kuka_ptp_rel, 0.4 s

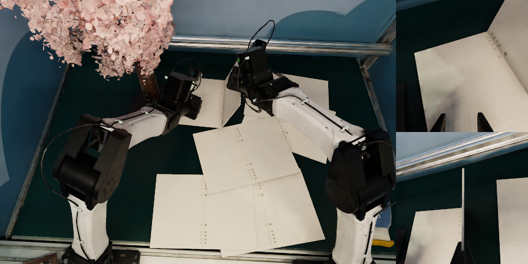R joints 29 124 101 -19 15 34, 541 -56 138, 76 13 -64, -7 -96 -28, 2. L joints -22 120 75 5 1 0, 505 90 55, 69 -30 -65, -40 -92 -1, 33. Camera 5 54 781, 46 2 -89, 5 -100 1

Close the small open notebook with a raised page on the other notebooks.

R: PTP_REL {A1 -0.81, A2 2.34, A3 3.51, A4 -0.46, A5 -1.87, A6 -1.09}
R: GRIP(0.0)
L: PTP_REL {A1 0.26, A2 0.00, A3 -11.92, A4 16.07, A5 -0.17, A6 -0.14}
L: GRIP(26.2)
